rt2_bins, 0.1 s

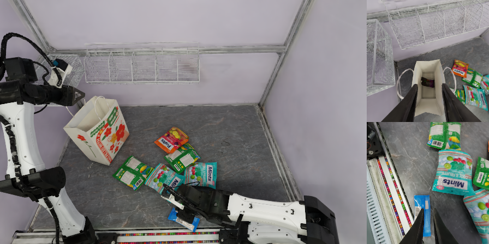R 109 -41 101, 26 51 -82, 91 -41 4, 18. L 439 338 400, 72 -28 -63, -36 -93 1, 45. Camera -112 -59 881, 64 -1 -77, -2 -100 0

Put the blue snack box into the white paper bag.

0 122 122 125 115 137 125 100 128 128 128 128 128 128 117
